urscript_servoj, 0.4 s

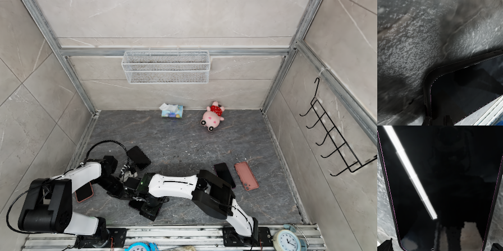R joints 73 123 93 -60 -3 6, 114 85 27, -5 1 -100, 92 -40 -5, 80. L joints -3 84 38 -56 30 23, 158 216 27, -22 -48 -85, -32 -79 53, 12. Camera -117 -57 888, 64 -1 -77, -1 -100 0
servoj([1.2754, 2.1487, 1.6231, -1.0543, -0.0453, 0.0994]) # right
rq_move(31) # right
servoj([-0.0446, 1.4708, 0.6670, -0.9814, 0.5178, 0.4030]) # left
rq_move(221) # left

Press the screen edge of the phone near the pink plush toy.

rq_move(32) # right
servoj([-0.0112, 1.4861, 0.6987, -1.0190, 0.5254, 0.4273]) # left
rq_move(222) # left
